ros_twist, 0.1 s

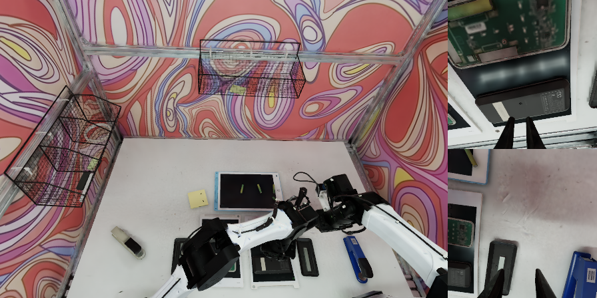R 262 -251 113, 23 4 -97, 12 -99 -1, 34. L 182 -83 58, -7 2 -100, -25 -97 0, 11. Camera -87 114 894, 66 -4 -75, -3 -100 3

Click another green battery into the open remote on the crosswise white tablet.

right_twist: {linear: {x: 0.221, y: 0.126, z: -0.044}, angular: {x: 0.02, y: 0.00, z: -0.17}}
right_gripper: {position: 0.025}
left_twist: {linear: {x: 0.030, y: 0.229, z: 0.056}, angular: {x: -0.05, y: -0.24, z: -0.06}}
left_gripper: {position: 0.011}
